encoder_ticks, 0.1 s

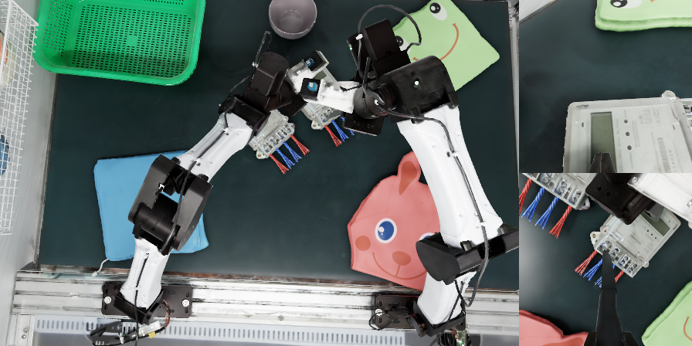R joints 25 125 135 -88 -2 -54, 405 -105 213, 17 11 -98, 97 -19 15, 18. L joints -29 135 94 4 21 16, 511 -40 64, 48 -67 -57, -82 -58 -1, 0. Camera 175 59 940, 13 1 -99, 4 -100 0
2330,3466,3585,1042,2031,1438,18,1721,3580,3114,2089,2284,2232,0

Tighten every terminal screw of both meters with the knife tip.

2330,3468,3588,1040,2031,1438,0,1722,3582,3107,2077,2284,2234,0
